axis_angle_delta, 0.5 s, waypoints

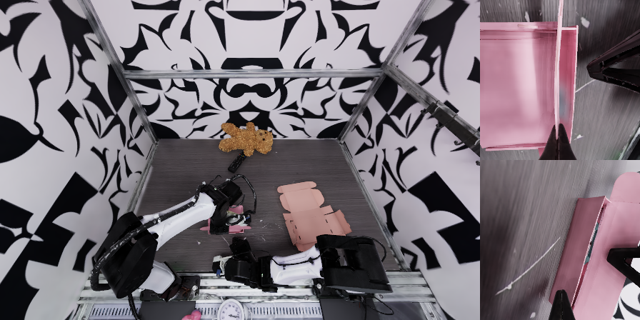R 153 79 35, 75 36 -55, 48 26 84, 0. L 195 133 69, -1 -1 -100, -100 -2 1, 1. Camera -48 65 802, 62 -1 -78, -1 -100 0

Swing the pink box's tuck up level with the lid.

right position: 0.0 0.0 0.0; rotation: -0.95 0.32 -0.06 0.1
left position: 0.1 0.0 1.4; rotation: 1.00 -0.04 -0.01 0.4; gripper: 0.0
